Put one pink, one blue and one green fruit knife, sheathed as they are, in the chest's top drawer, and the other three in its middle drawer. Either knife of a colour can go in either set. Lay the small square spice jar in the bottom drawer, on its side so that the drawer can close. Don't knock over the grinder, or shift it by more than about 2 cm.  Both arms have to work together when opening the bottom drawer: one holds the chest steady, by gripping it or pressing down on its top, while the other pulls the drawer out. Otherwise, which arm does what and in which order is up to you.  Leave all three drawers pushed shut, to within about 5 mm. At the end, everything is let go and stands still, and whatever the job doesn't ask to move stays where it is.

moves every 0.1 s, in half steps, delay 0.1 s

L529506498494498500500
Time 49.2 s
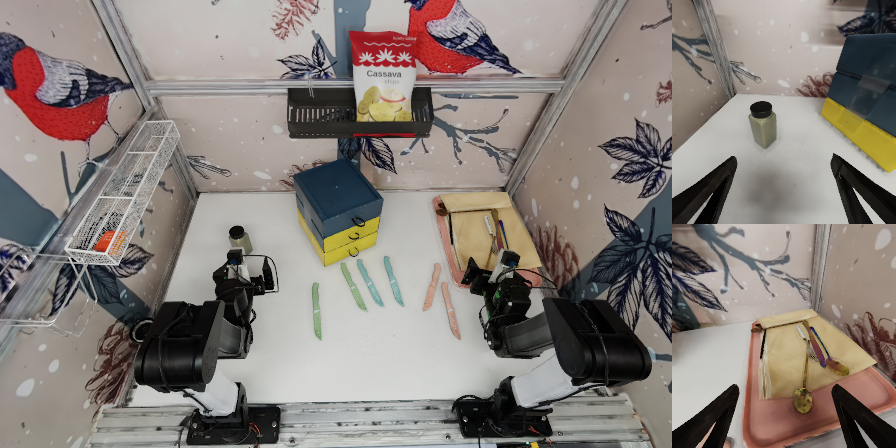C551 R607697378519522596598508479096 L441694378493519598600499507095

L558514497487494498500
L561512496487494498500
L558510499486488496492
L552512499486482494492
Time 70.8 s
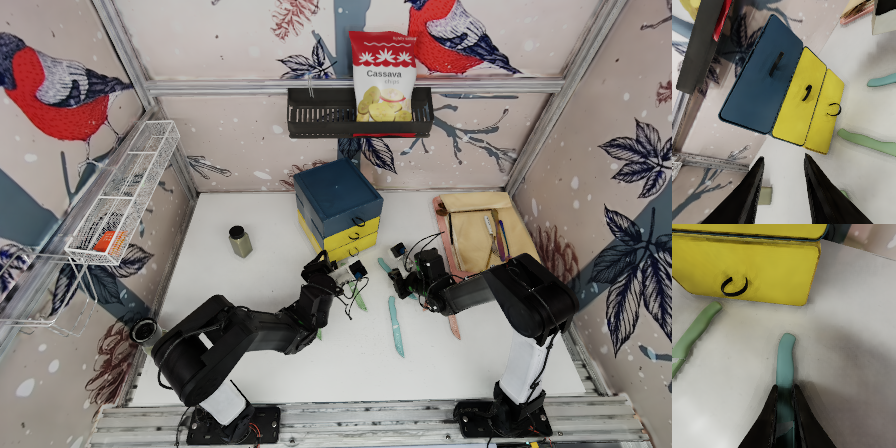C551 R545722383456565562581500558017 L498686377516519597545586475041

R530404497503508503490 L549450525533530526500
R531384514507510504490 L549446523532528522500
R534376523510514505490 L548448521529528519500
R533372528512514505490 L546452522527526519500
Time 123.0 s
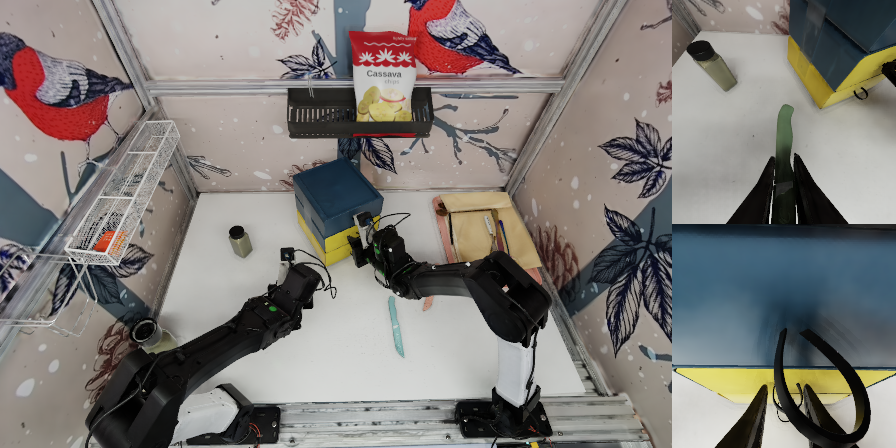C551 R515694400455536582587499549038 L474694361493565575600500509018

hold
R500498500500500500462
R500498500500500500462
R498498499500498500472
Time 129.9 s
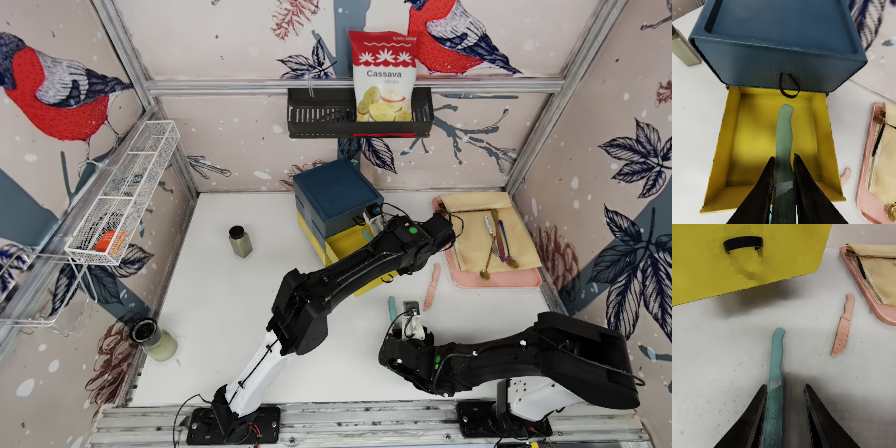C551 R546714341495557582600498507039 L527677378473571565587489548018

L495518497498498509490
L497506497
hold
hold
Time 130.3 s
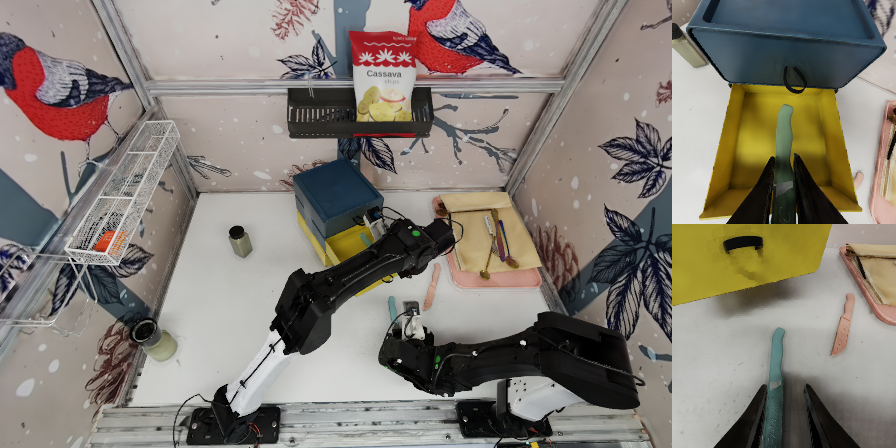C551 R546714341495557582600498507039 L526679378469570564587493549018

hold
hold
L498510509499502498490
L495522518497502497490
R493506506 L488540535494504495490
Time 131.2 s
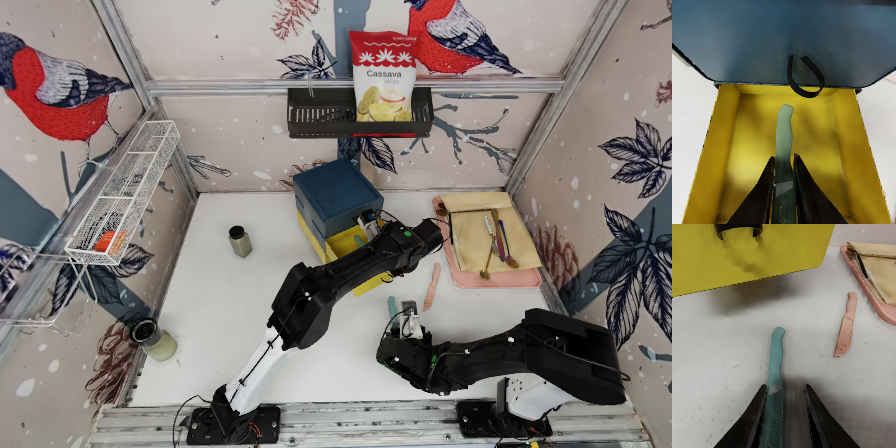C551 R546718344498557582600495506039 L522689385468571562586496550018

R475528522500494506500 L492518542502508491490
R479524515500492508500 L499526525504508493490
R486526508500494508500 L504536513505506496490
R492520502498496507500 L507528510507506496490
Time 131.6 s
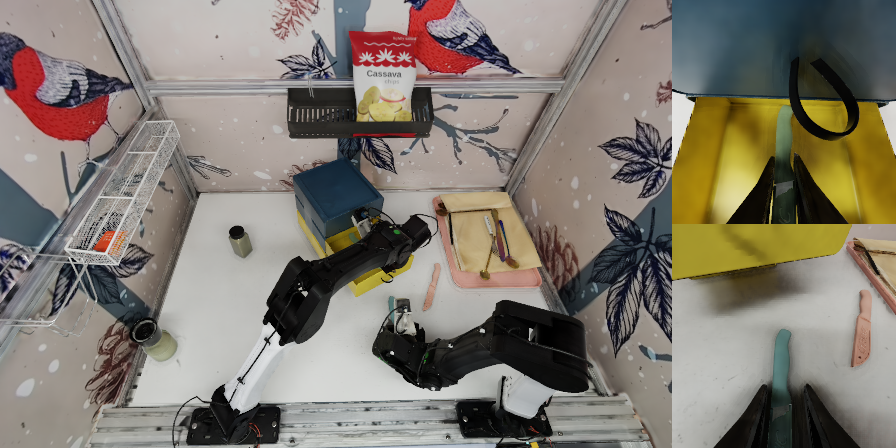C551 R543721347496555583600497507039 L519697389467571562587498549018

R498516499497496503500 L510516512510504493490
R502516493494494500500 L509508510506504492490
R506516492493496498500 L507504504502504491490
R506516492493496498500 L508502500498504492514
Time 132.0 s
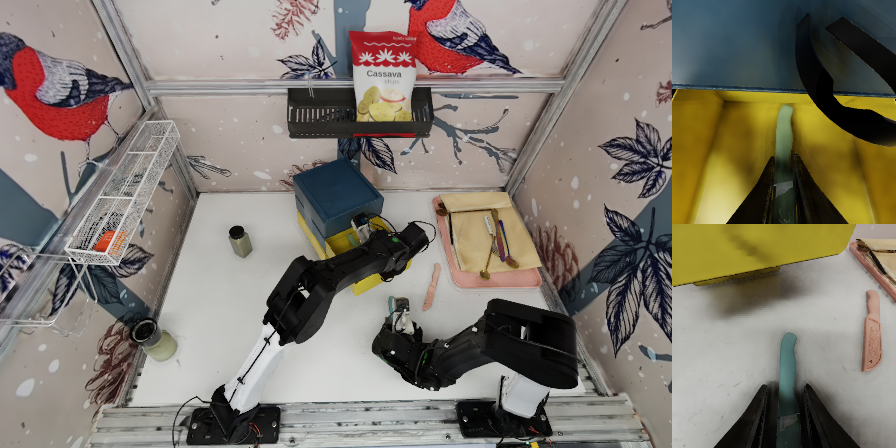C551 R542722348494554584600500507039 L519699391466567567587494549018

R506516492493496496500 L506502498496506493511
R506516492493496496500 L505502496494506493509
R506514492493496496500 L503500497496504493500
R508514491494496495500 L504492501498504494500
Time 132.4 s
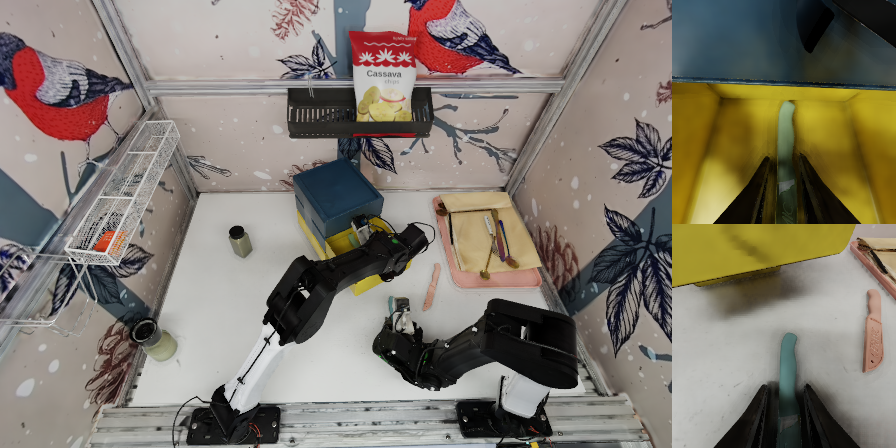C551 R542722348494554584600500507039 L519700391468568566587494548029

R508514493494498495500 L504490501
R508514493494498495461 L505474496
R508514493494498495461 L504458493
R508514491494498493483 L507432483
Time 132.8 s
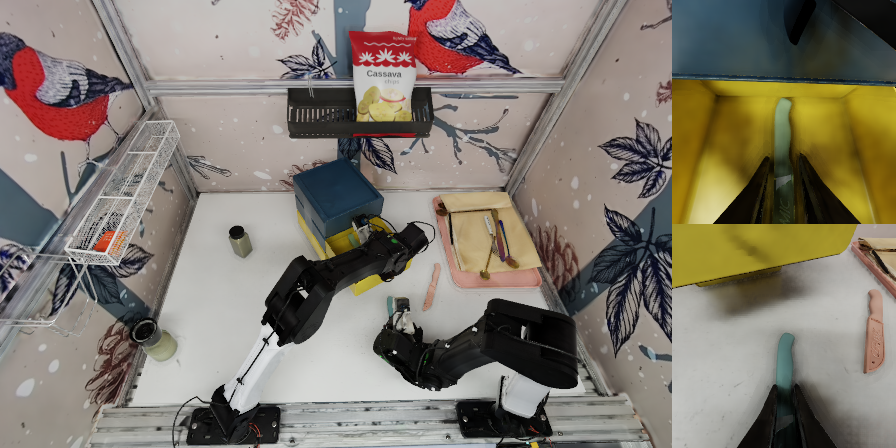C551 R542722348493554584600501508018 L520699390470569566588493547029

R508514491494498493483 L514410477
R508514493494498493483 L515410473
R508512493494498493490 L515414458
R508512493494498495490 L509424445506496505500
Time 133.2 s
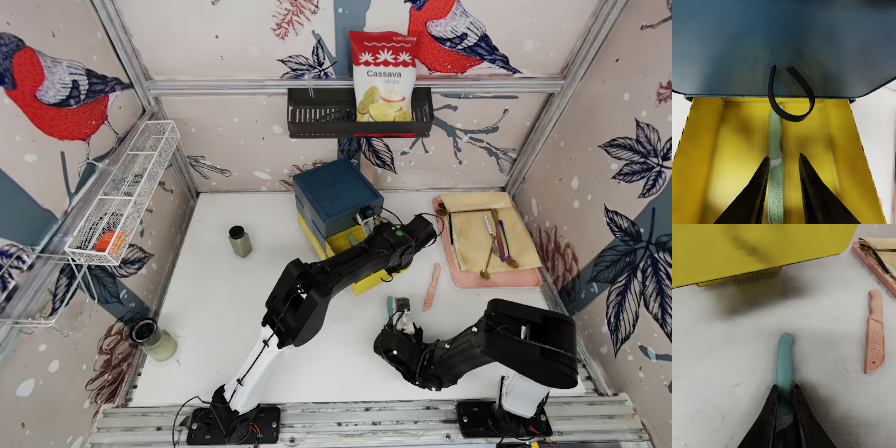C551 R542722348493554584600501508018 L524687387473569567589491545029

R507512494494498495490 L506430442507496508500
R507504489494498495490 L474444441507502510500
R507498488496498495490 L440452447507506510500
R506490486 L415458452509508508500
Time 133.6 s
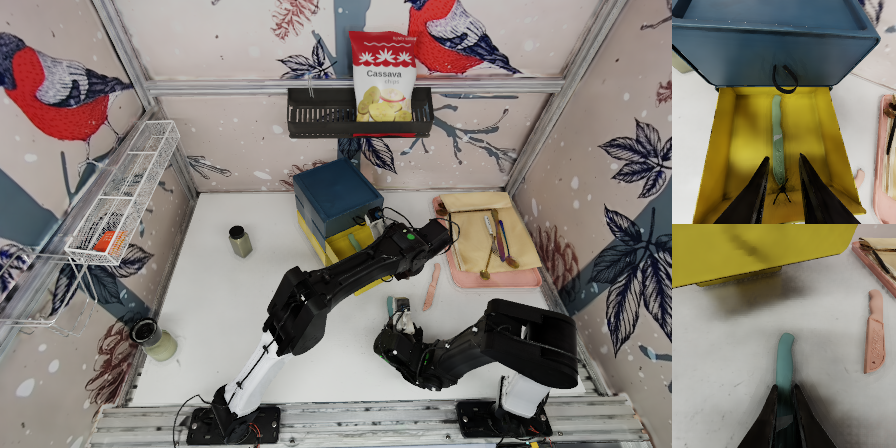C551 R542722348493555583600501509018 L523681376473570567591495541029

R504474480 L420464463511512503504
R503460476501498498490 L429478471511514501500
R497444476504498501490 L432494474509514503500
R495448489509500503490 L460496491509510502500
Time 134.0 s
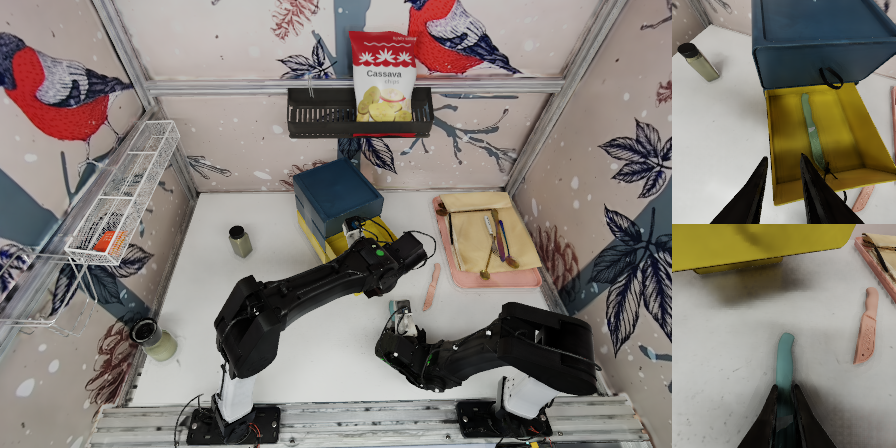C551 R543720343492559581599496512018 L509677367477568569594497534032

R488430487508494506490 L464502490509510502500
R482414480506486505490 L459508487507512502500
R474392470504478507490 L438518475505512503500
R475406480504482507490 L456506484504510501500
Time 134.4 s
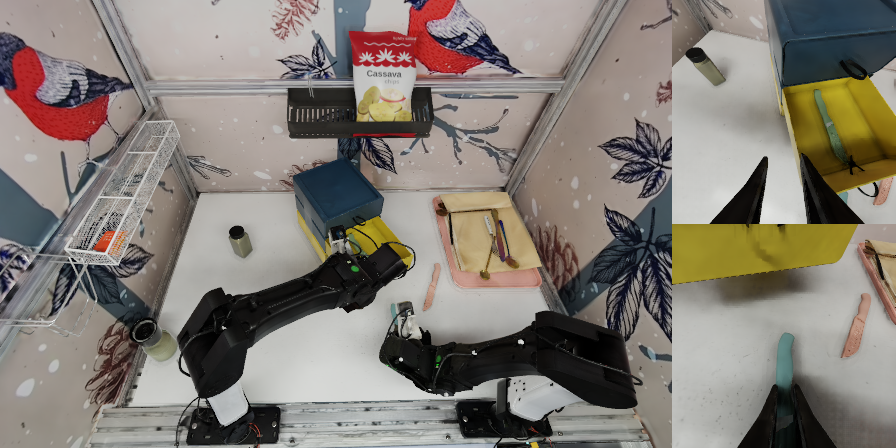C551 R543712339487560579598496520018 L500680362480567571596499528032

R476408488503482503490 L461506487506510498506
R480406496500480500490 L460516485504512501506
R476386497501476502490 L444530475503512503500
R475394501504482505490 L460520485502510501500
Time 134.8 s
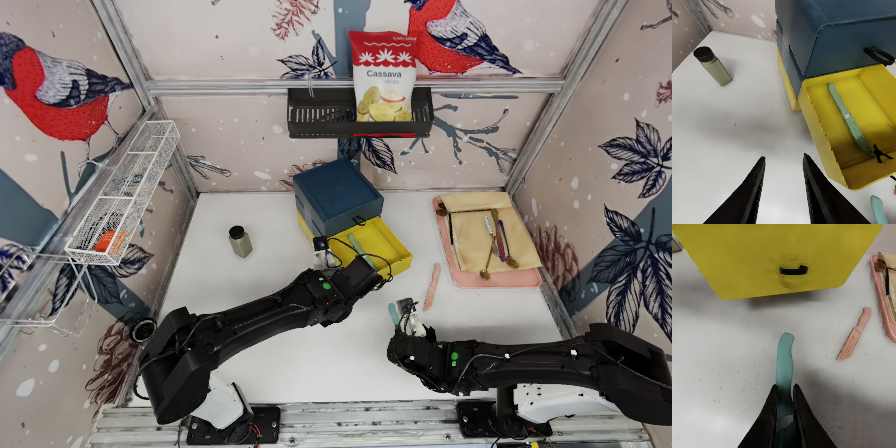C551 R541702336478564574595496532018 L490683357484567573598499522037

R479398513503480503490 L463518488504510501500
R482402522502480499490 L461524487504512501500
R480384531501476502490 L447538476502514501500
R474392526505480509490 L462526486502510501500
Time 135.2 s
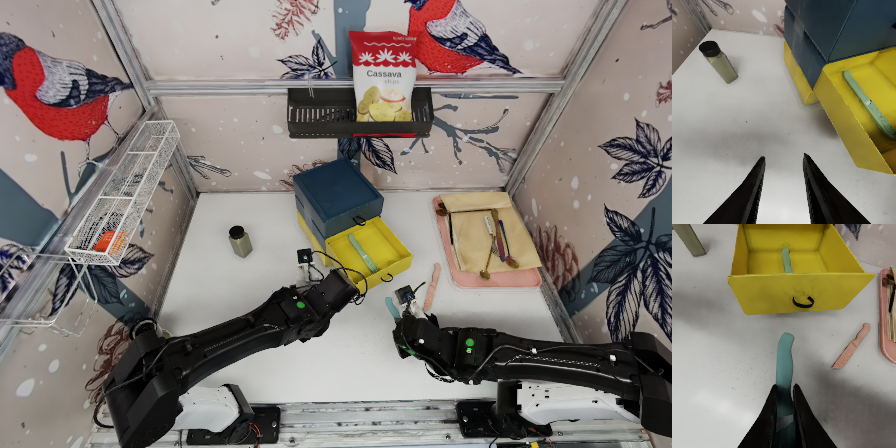C551 R540691338473568568591495541018 L481688352488566574599500516037

R474400537505476509490 L472520492504510501500
R476412551504474505490 L477522494504510501500
R473402569504472505490 L467532487502512501500
R466410554507476508490 L475522493502508501500
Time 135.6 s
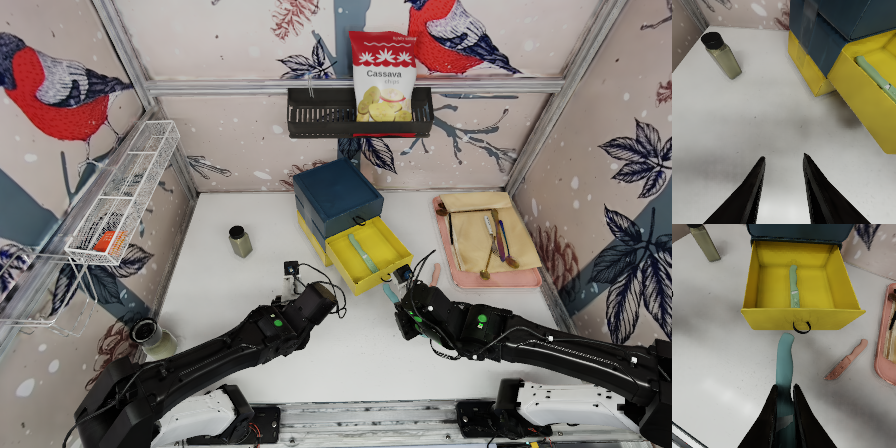C551 R539683345468572562587496549018 L475693348491566574599501511037

R463426557507474508490 L492508502502506499500
R466442569507474508490 L507500508
R466442589507474508490 L507498510
R468438574512478511490 L505500509
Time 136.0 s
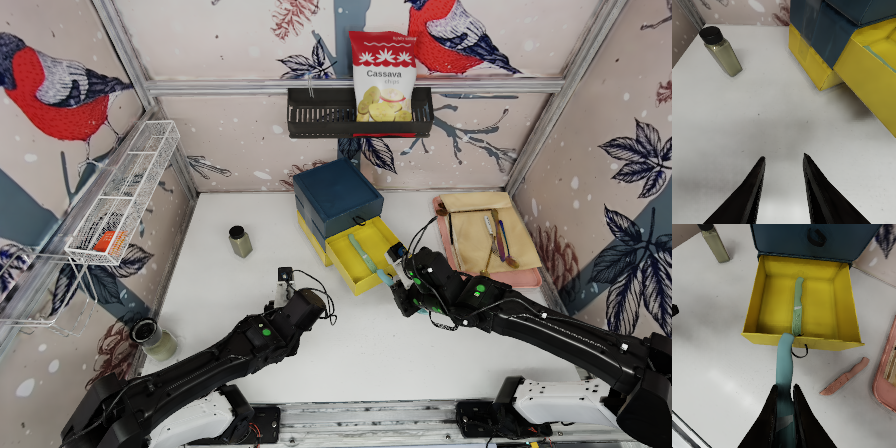C551 R537681354464576554582498557018 L474694347494566575600501507037

R462442574514478512490 L502500508
R463450578516480512490 L502500508
R461456587516482512490 L502500506
R468454587519486513490 L502500506
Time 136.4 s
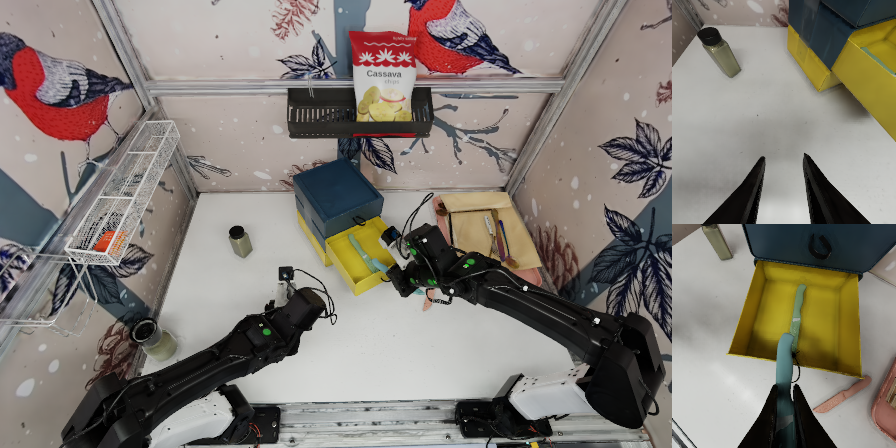C551 R536682364460579547577501564018 L474694348494566575600501507037

R466448575521486515490 L499498504
R466444569523488514490 L499498502
R468446562523490514490 L501496502
R471446557522494512490
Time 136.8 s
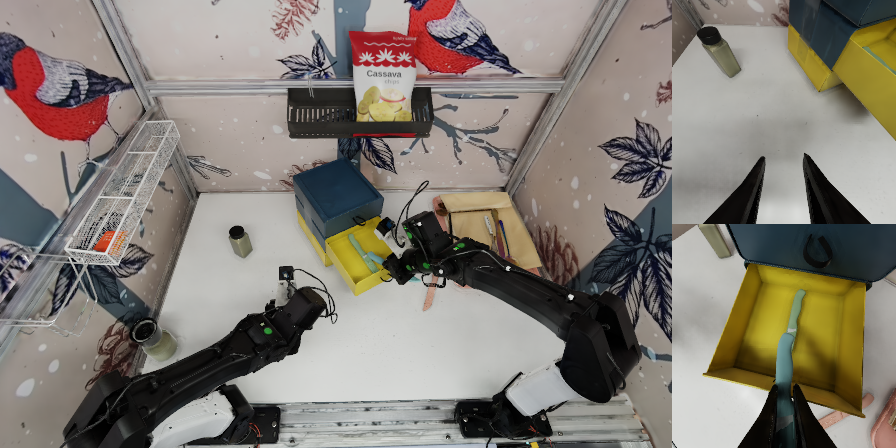C551 R534685370457579543573503568018 L474694348494566575600501508037

R474444554522496512490
R474442554524496512490
R476444553524498512490
R478446552524498512490
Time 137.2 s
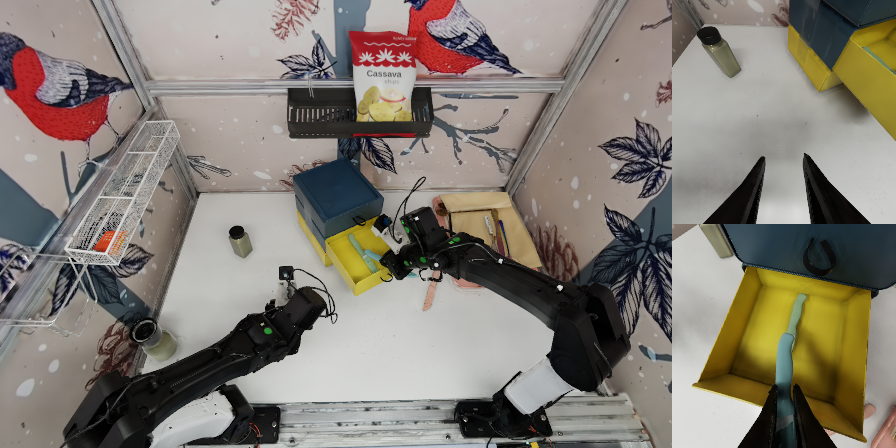C551 R533686373455579542571503570018 L474694348494566575600501508037

R478444552522498512490
R479442548522500512490
R480440544524500512490
R480440537524500512490
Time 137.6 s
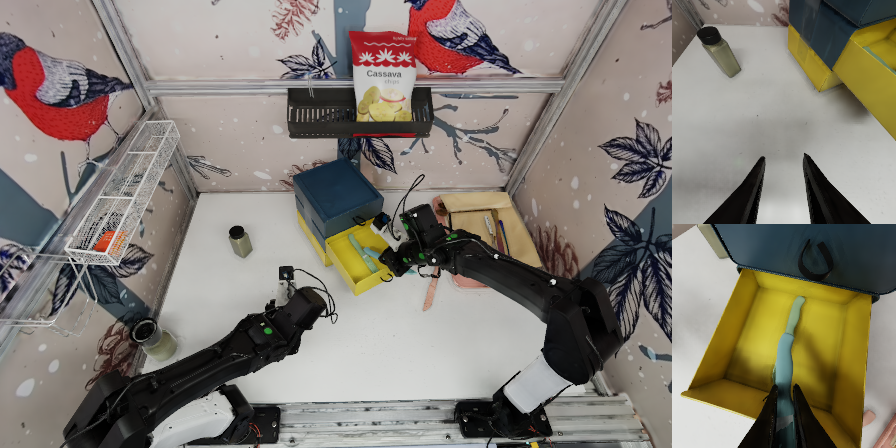C551 R533686375455579541571504571018 L474694348493566575600501508037

R482440537522500512490
R481440535522502512490
R481440535522502512490
R484446532522502510490
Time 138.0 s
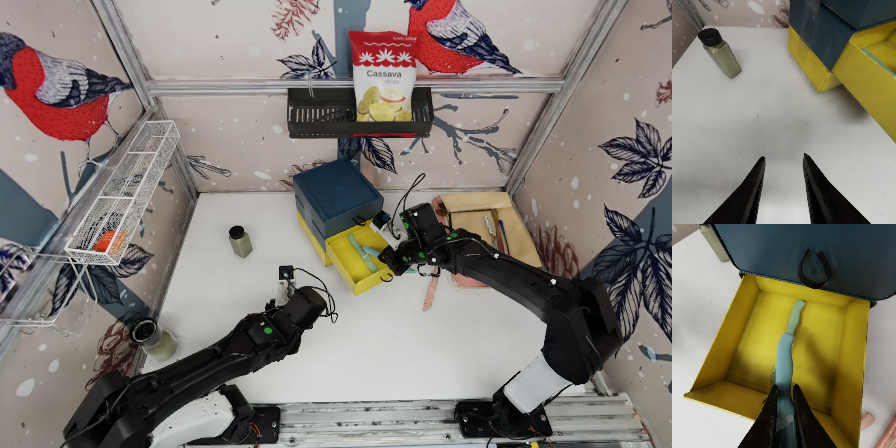C551 R532684377453577543570503571018 L474694348493566575600501508037

R490460524517502507490
R496474514509502503490
R500484506
R501488502
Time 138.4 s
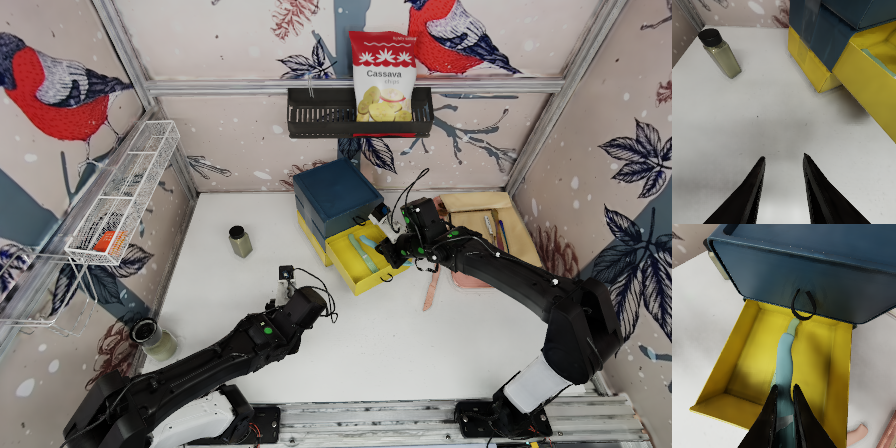C551 R530680380451572548571501571018 L474694348493566575600501508037

R502496499
R503498497
R503498497
R503498495
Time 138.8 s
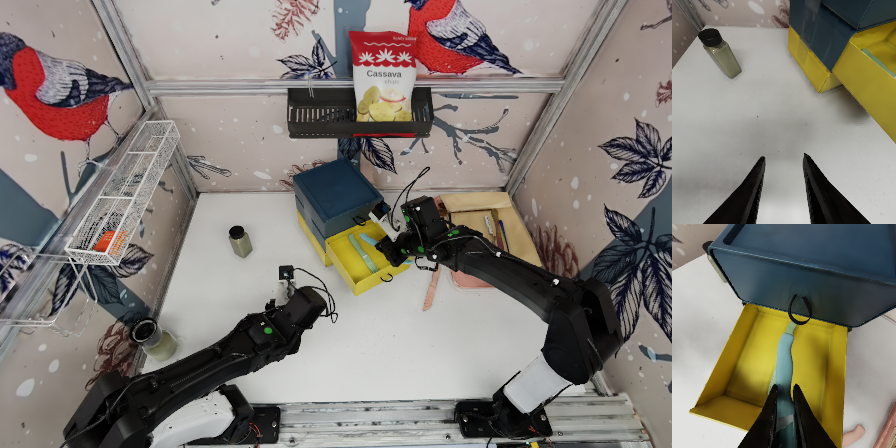C551 R530679380451572549571500571018 L474694348493566575600501508037

R501500496
R501502496
R501504498
R501506498
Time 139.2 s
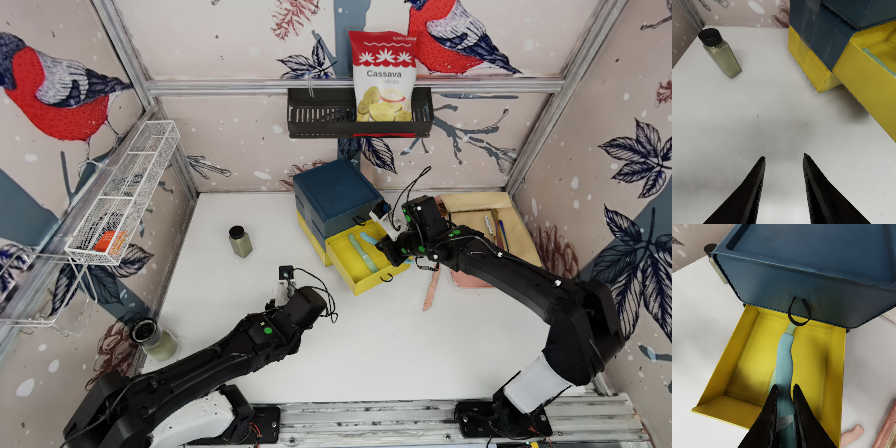C551 R530679380451572549571500570018 L474694348493566575600501508037

R501506498
R501506498
R501504498
R501504498
R501504498
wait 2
R504502501500508500490
R507504504502516499490
R517504507502530501490
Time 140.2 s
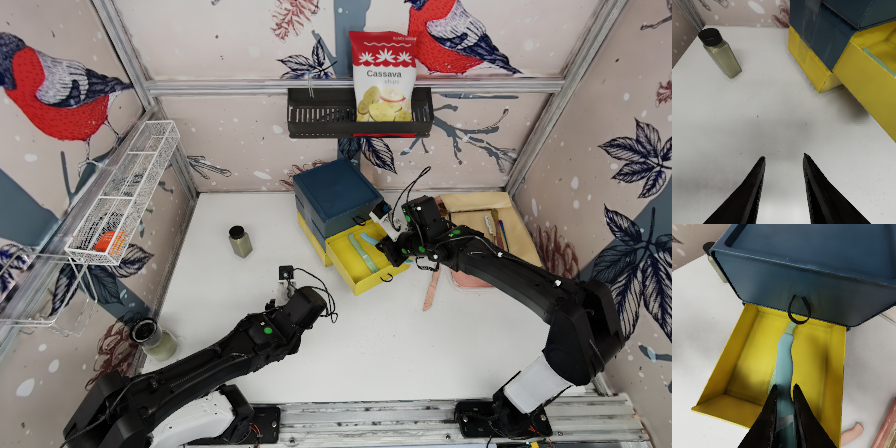C551 R531679380452572550572500569018 L474694348493566575600501508037

R522504512502544501490
R513514523502542501490
R506522536501538502490
R493540548498528501490
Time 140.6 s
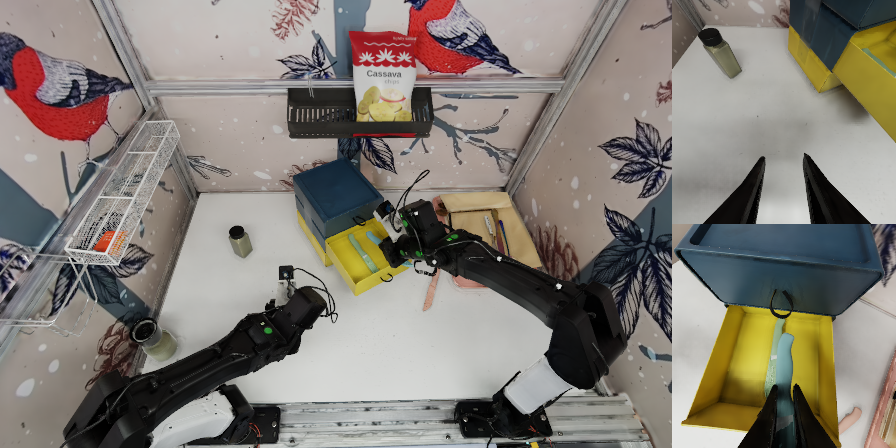C551 R533679381462572558583499556018 L474694348493566575600501508037

R482560558496518499490
R471554563498510499490
R467534564502506501490
R468518560506506505490
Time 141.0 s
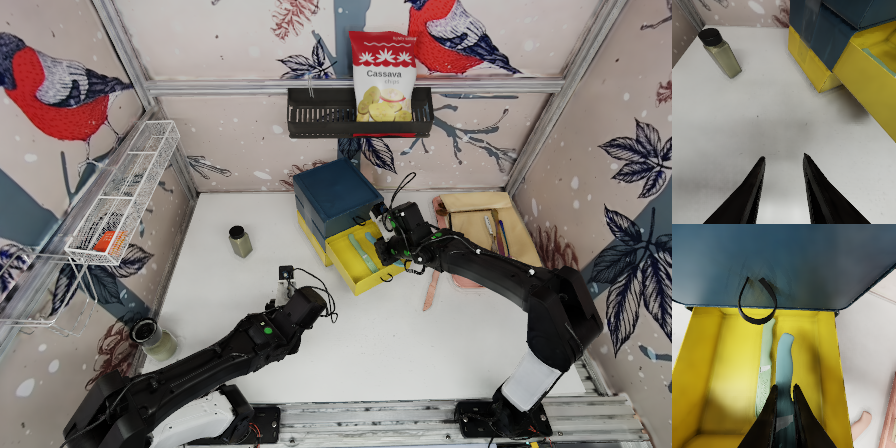C551 R530689388467576556586499551018 L474694348493566575600501508037

R470516555508504506490
R480534539508504506490
R489548526510504505490
R494552516510504505490
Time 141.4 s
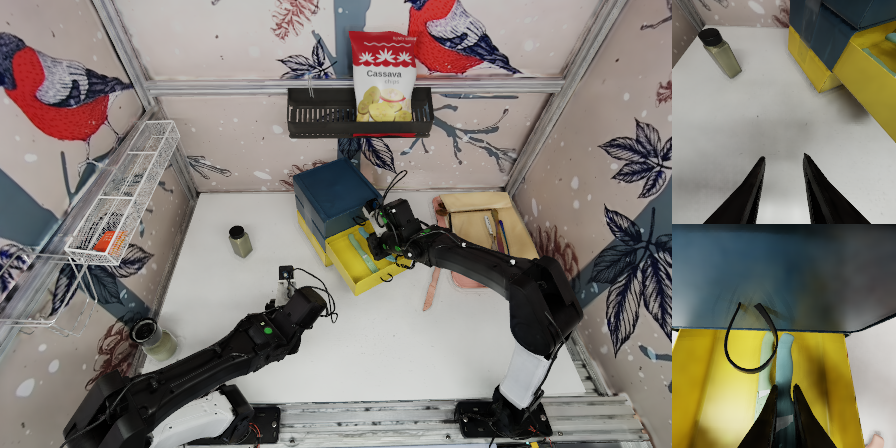C551 R527691393465572560586499551018 L474694348493566575600501508037

R497558511507504504490
R496544514506504505490
R496530514505504503490
R497522511
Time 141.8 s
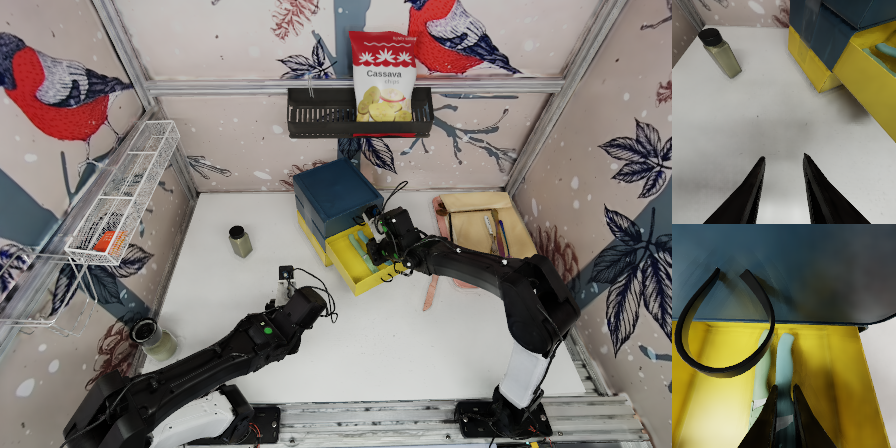C551 R527696393464570562586499551018 L474694348493566575600501508037

R498520509
R502524506
R502526506
R501524504498502499514
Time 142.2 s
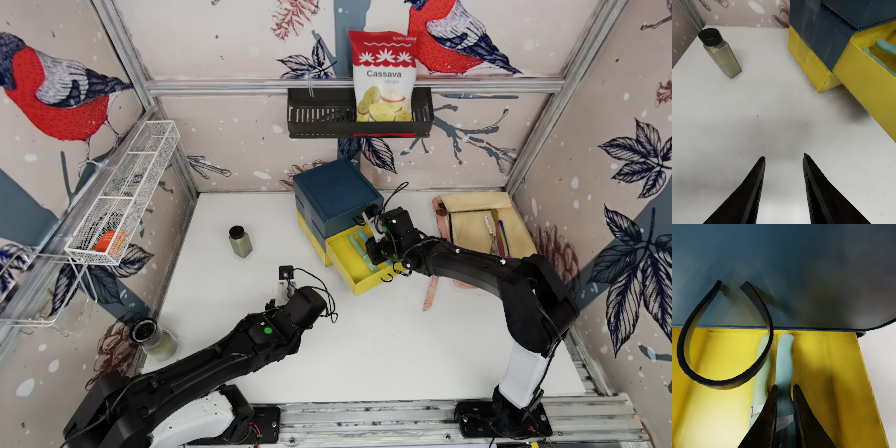C551 R526696394464569563586499550018 L474694348493566575600501508037

R501518502498502499511
R502506499498500501510
hold
hold
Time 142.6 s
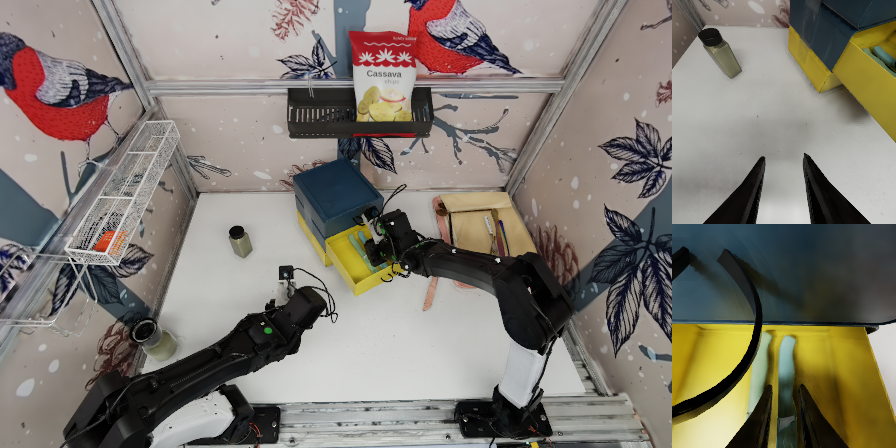C551 R526698394465569563587499550029 L474694348493566575600501508037

hold
R503484495
R505466490
R514432477
R519396465
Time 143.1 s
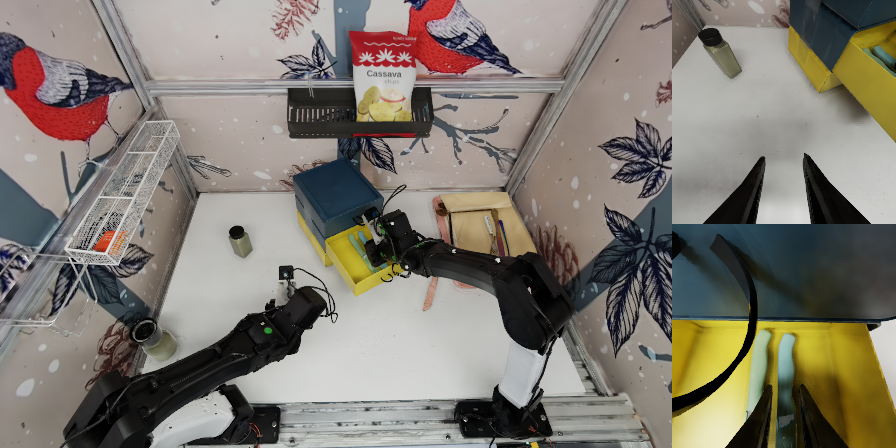C551 R527699393466571561587499550029 L474694348493566575600501508037

R530366447507502504500
R540358432513504509500
R555396425510512505500
R566446420504520501500
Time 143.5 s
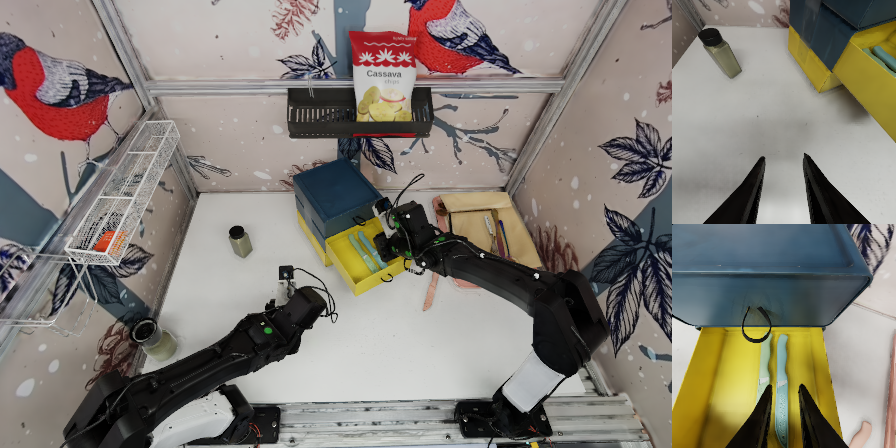C551 R533678386464565567588500547029 L474694348493566575600501508037

R567484424499526496500
R573506430498534494500
R579504437501540498500
R569500452504538499500
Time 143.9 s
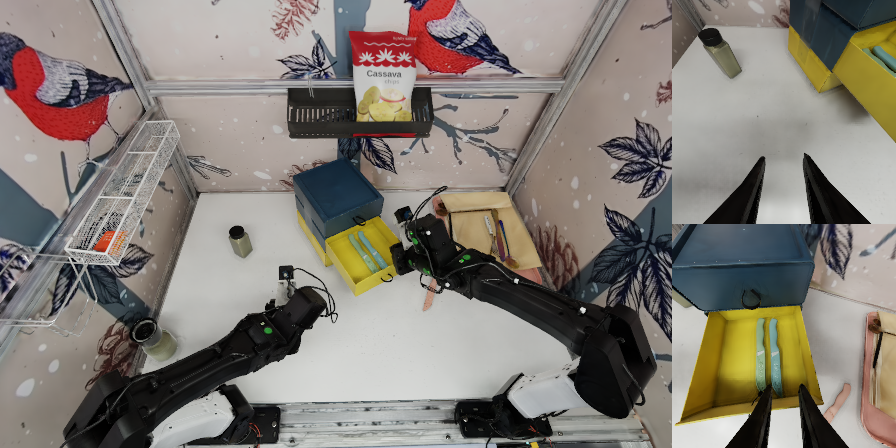C551 R543678374474566571594499535029 L474694348493566575600501508037

R571510464506542498500
R572522470508544500500
R560522476506536498500
R557526487511538501507
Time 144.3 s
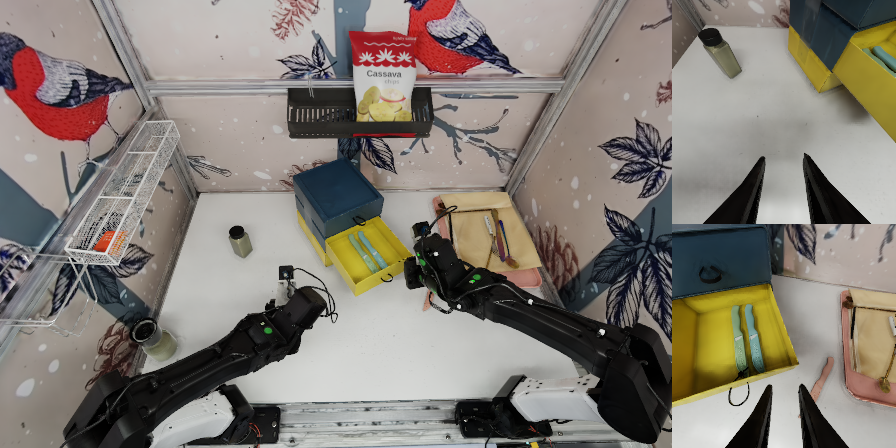C551 R554684368489566574599497517029 L474694348493566575600501508037

R552526499513540502507
R548528498513536502500
R545534505513536502500
R543540512516538504500
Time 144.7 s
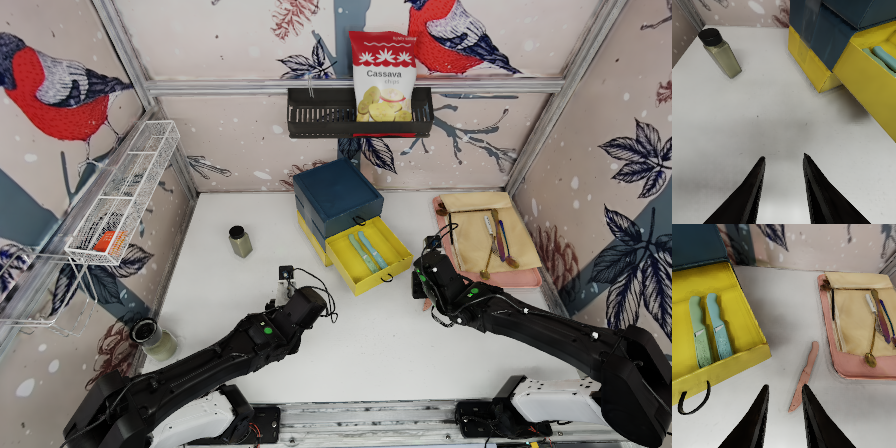C551 R561691367502564577600496500035 L474694348493566575600501508037

R541548513513536502500
R543552517511538503500
R540544522514536504500
R540540523516536504500
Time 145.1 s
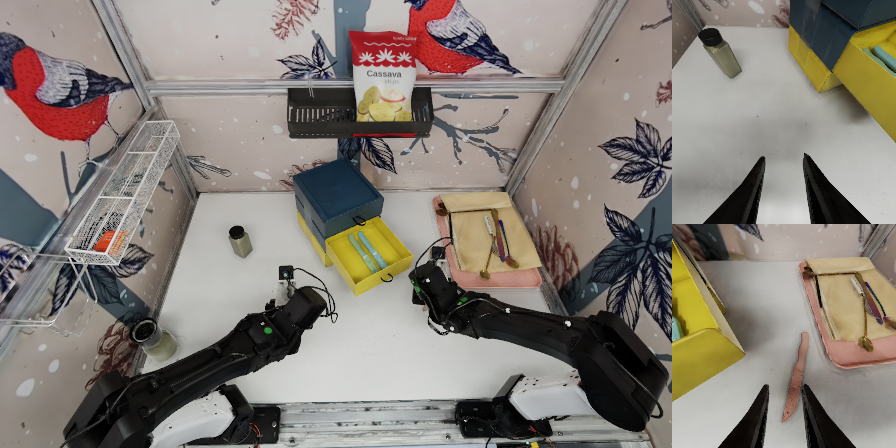C551 R566702368515563577599496484035 L474694348493566575600501508037

R535532519513530502500
R529522519513524502500
R524512518513522502500
R525512513511518501500
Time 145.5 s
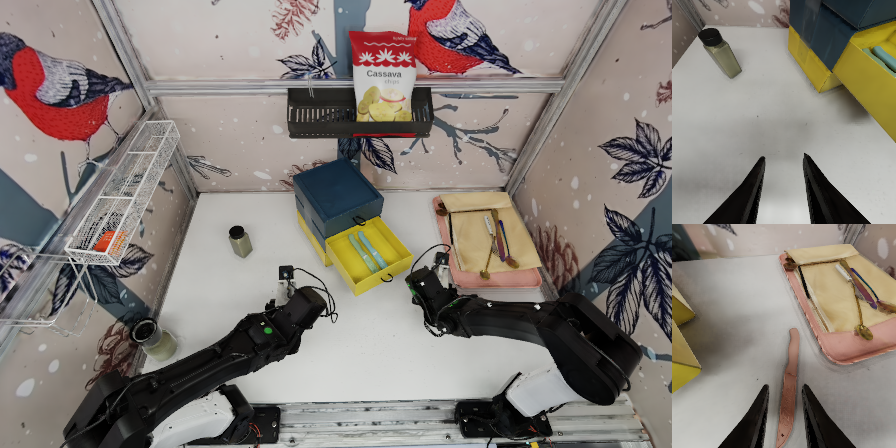C551 R570709370524560576596498472035 L474694348493566575600501508037

R522510510508516500500
R521508506508514498500
R518508505505512496500
R518508505505512496500
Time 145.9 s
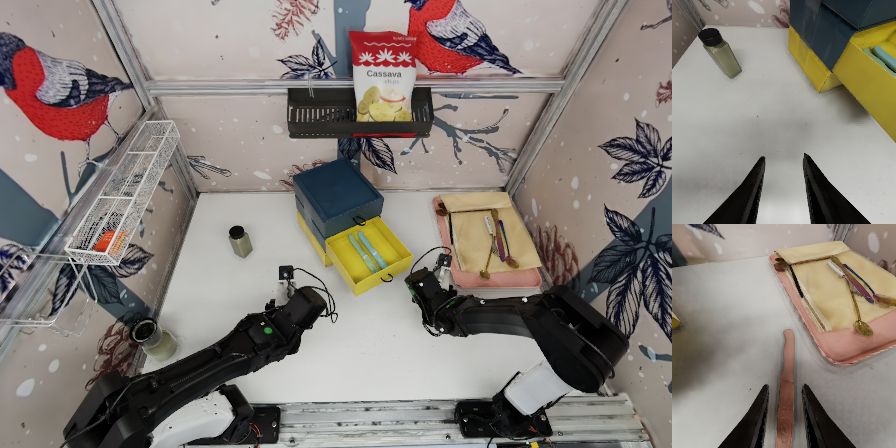C551 R572712371527559576594499467035 L474694348493566575600501508037

R520510504505512496500
R518508503503510497500
R515504502503508495500
R513498500503506495500
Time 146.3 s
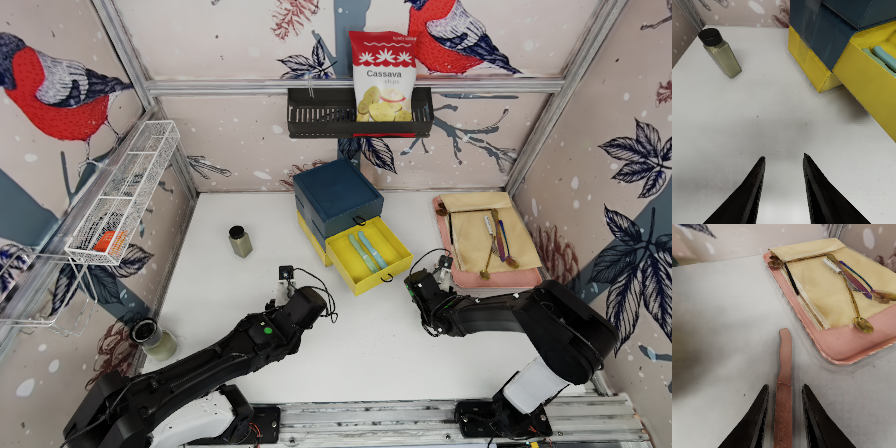C551 R573714371529558576593500464035 L474694348493566575600501508037

R511496501503506495500
R510496499503506495500
R510498499501504496500
R510496499500504494500
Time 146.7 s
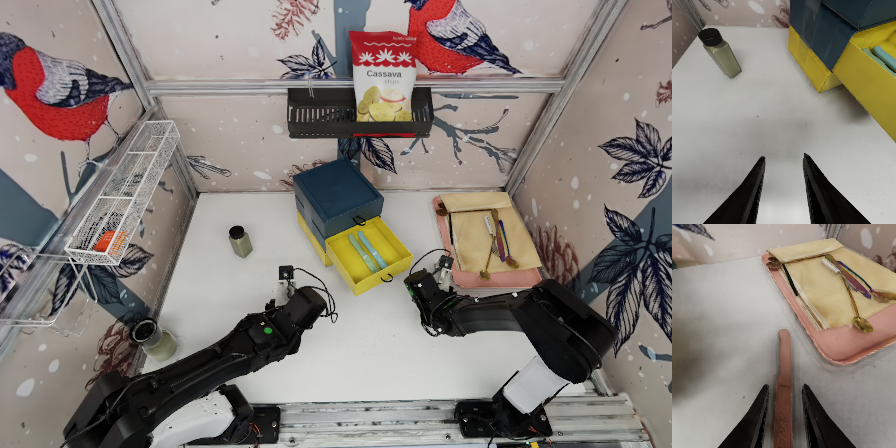C551 R573714372530558576593500463035 L474694348493566575600501508037

R508498500
R508498498
R506500498
hold
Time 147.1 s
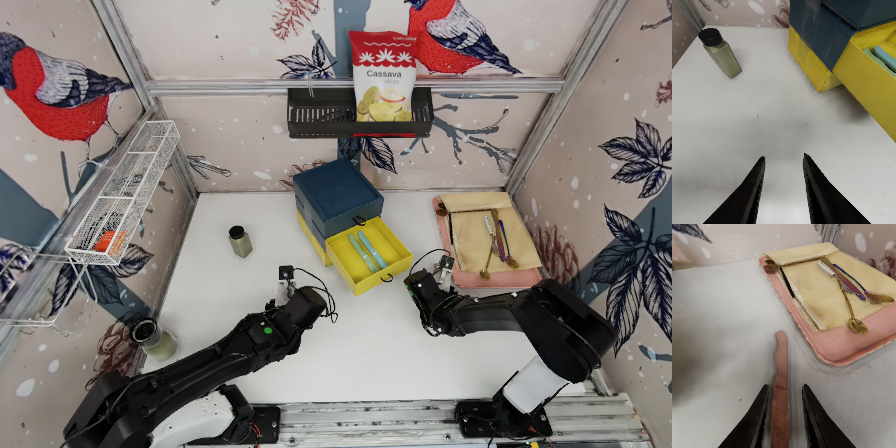C551 R574714372532557576592499461035 L474694348493566575600501508037

hold
hold
hold
hold
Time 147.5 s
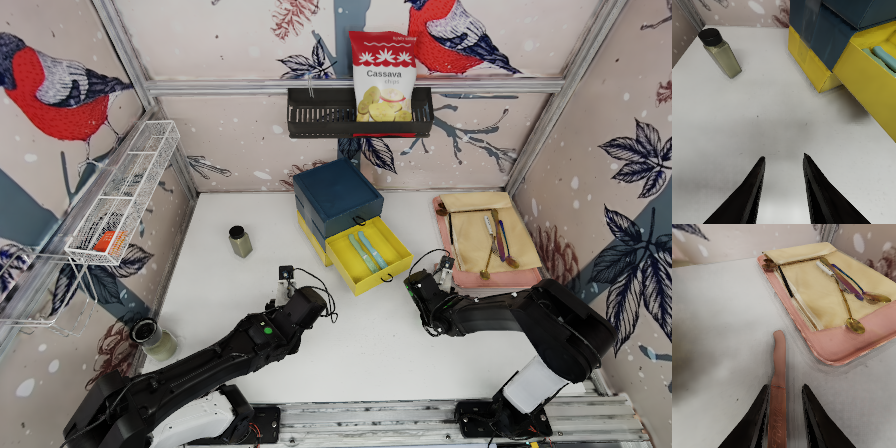C551 R575714371533557575592498461035 L474694348493566575600501508037

R497498503
R498504509
R498510515
R499520523
R495526533503500503500
R493528531506500507500
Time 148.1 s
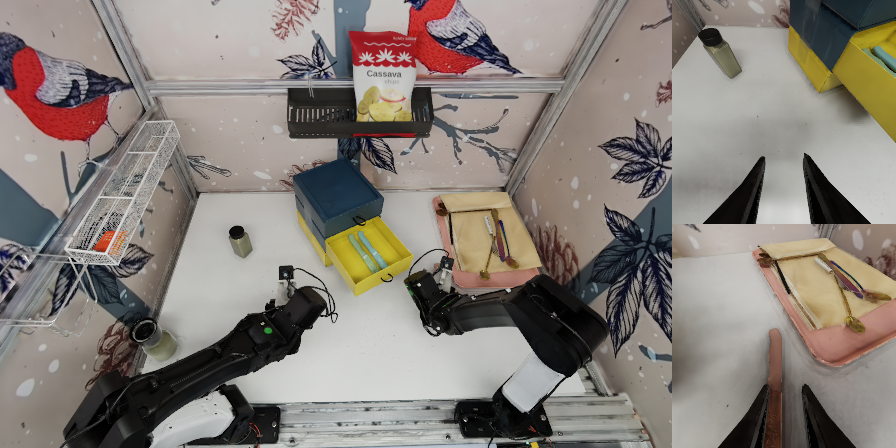C551 R577718373536558573591494460035 L474694348493566575600501508037

R490528528507498508500
R489524520507496508500
R491526511502496506500
R493522504499494504500
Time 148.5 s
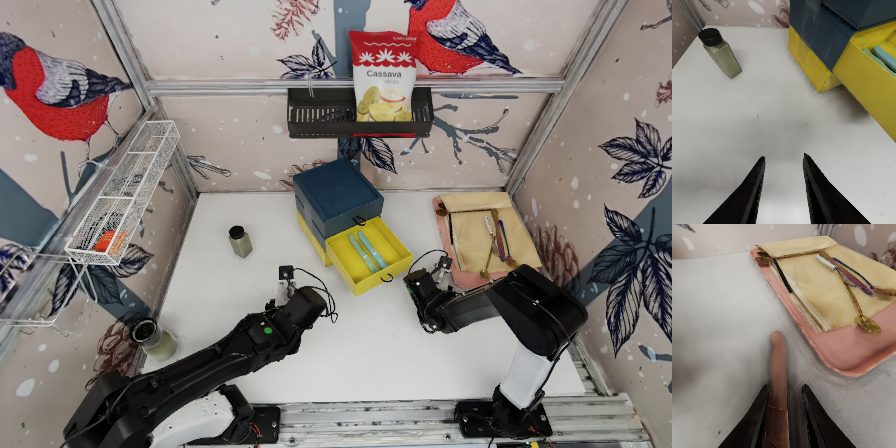C551 R577722376536556575591497458035 L474694348493566575600501508037

R492514500499494504500
R493514498497494503464
R492514494495494504464
R494514493494494502483
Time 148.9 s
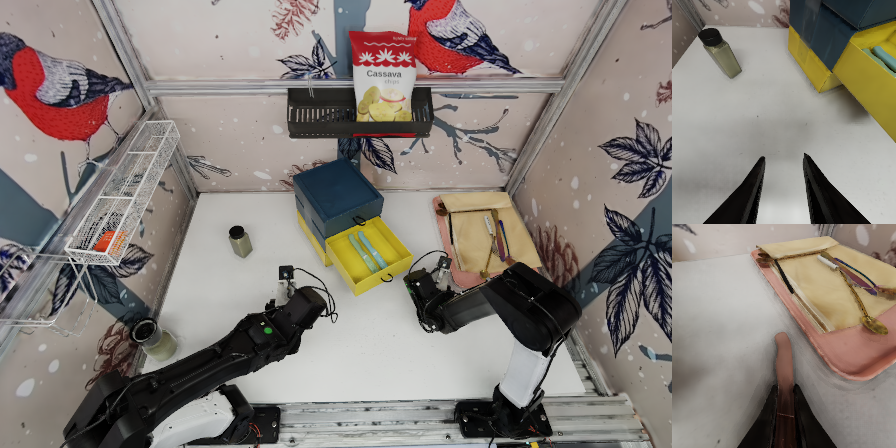C551 R577722377536555576591498458018 L474694348493566575600501508037

R494514493494494502483
R494514493494496502483
R493504490
R492494488498496501490
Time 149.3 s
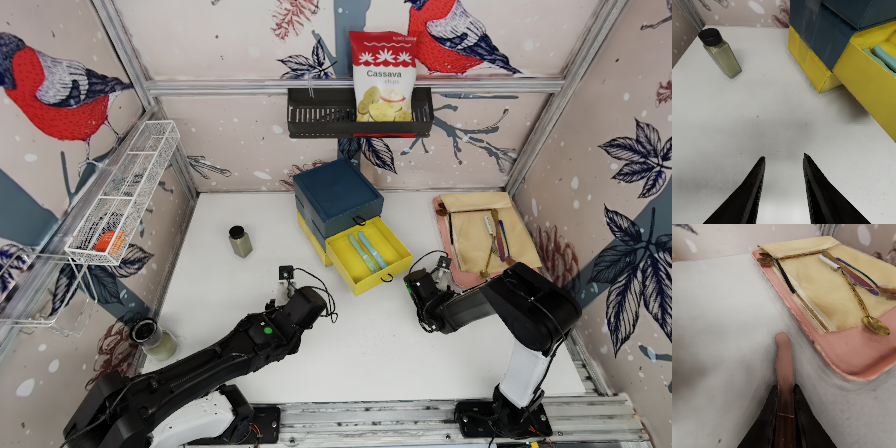C551 R576722377535555576591499459018 L474694348493566575600501508037

R489468484
R488444481500494500490
R483406493500486500490
R482376510501478502490
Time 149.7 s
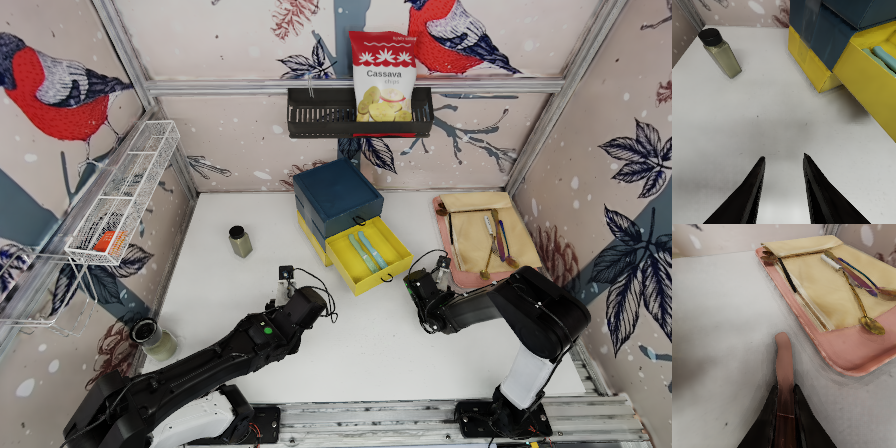C551 R575717375532556576593498462018 L474694348493566575600501508037

R477358520496468501490
R468350524494462502490
R459358516489456499490
R451374504487450498490
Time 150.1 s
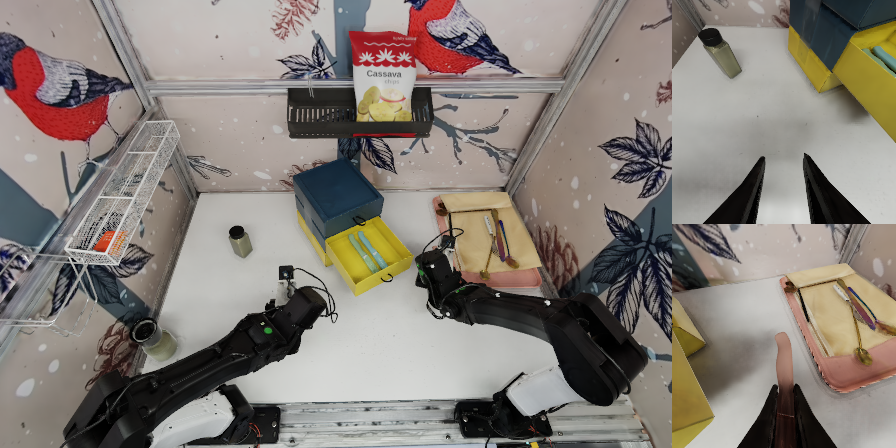C551 R570694379516557580598502478018 L474694348493566575600501508037

R439396491482448497490
R433406485485446498490
R425422479485448500490
R419432474488450502490
